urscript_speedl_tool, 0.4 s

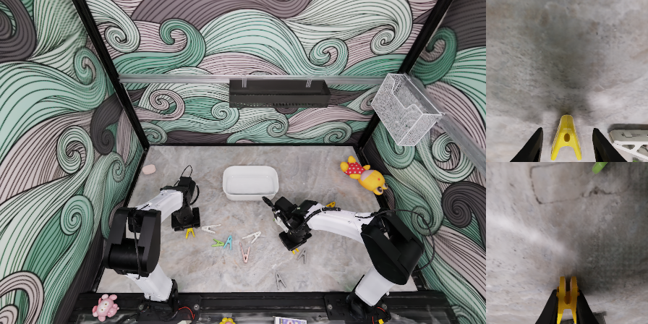R 192 858 323, 1 100 -1, 87 0 49, 17. L -205 851 388, 0 100 2, 98 0 20, 49. Camera 872, 1 76 65, 100 -1 0

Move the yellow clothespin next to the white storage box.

speedl(in_tool([0.037, 0.008, -0.056, -0.03, 0.03, -0.08]), a=5) # right
rq_move(255) # right
speedl(in_tool([-0.012, -0.004, 0.016, 0.03, -0.07, 0.01]), a=5) # left
rq_move(122) # left
